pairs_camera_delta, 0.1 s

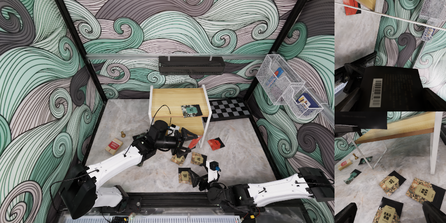R 155 285 750, -46 -46 76, 88 -11 46, 93. L 113 149 696, 96 11 27, 24 -81 -53, 87. Camera 890, 0 -64 -76

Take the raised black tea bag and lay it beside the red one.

R: position x=+2 y=-31 z=-32 rotation rx=+8.6 ry=-3.6 rz=+4.3 grip=+1 | L: position x=+4 y=-1 z=+2 rotation rx=-3.1 ry=+5.5 rz=+1.1 grip=-4
